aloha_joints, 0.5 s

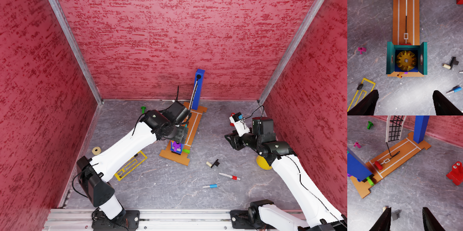R joints 10 61 55 -37 -14 -12, 307 -213 228, 66 35 -66, 47 -88 1, 41. L joints -45 94 99 -66 -11 -21, 299 50 255, 46 -19 -87, -36 -93 1, 75. Camera -127 61 893, 64 -1 -77, 0 -100 1
[-0.784, 1.643, 1.729, -1.160, -0.194, -0.375, 0.84, 0.169, 1.064, 0.967, -0.644, -0.250, -0.216, 0.46]

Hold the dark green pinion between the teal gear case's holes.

[-0.781, 1.668, 1.747, -1.130, -0.205, -0.359, 0.85, 0.169, 1.064, 0.967, -0.644, -0.250, -0.216, 0.45]
